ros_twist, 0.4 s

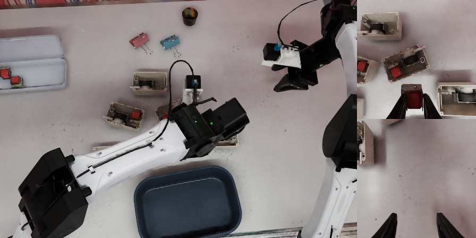R 442 -283 100, 0 49 -87, 100 -1 -1, 53. L 316 -50 103, 53 9 -84, 4 -100 -8, 20. Camera 10 -15 878, 38 -2 -93, 1 -100 2

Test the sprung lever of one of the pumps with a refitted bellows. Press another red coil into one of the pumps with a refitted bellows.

right_twist: {linear: {x: 0.000, y: 0.000, z: 0.000}, angular: {x: 0.00, y: 0.00, z: 0.00}}
right_gripper: {position: 0.053}
left_twist: {linear: {x: -0.049, y: -0.137, z: -0.032}, angular: {x: 0.06, y: 0.04, z: -0.08}}
left_gripper: {position: 0.014}
